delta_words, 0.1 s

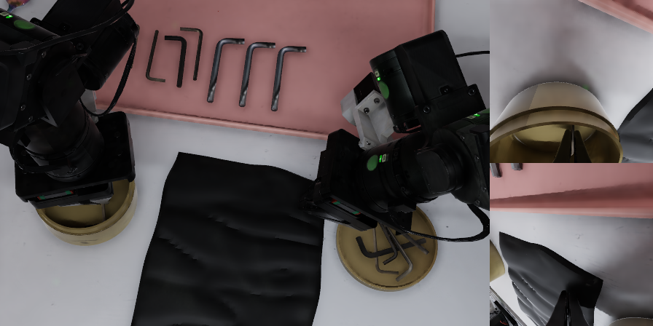R 84 683 291, -57 81 11, 80 58 -15, 0. L -125 677 296, 13 99 1, 98 -13 17, 2. Camera 701, 2 90 44, 100 -3 0

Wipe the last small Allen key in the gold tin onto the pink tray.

R right 3 down 6 near 4 tipnear 1 tipright 1 L right 1 up 1 tipaway 0 close 2
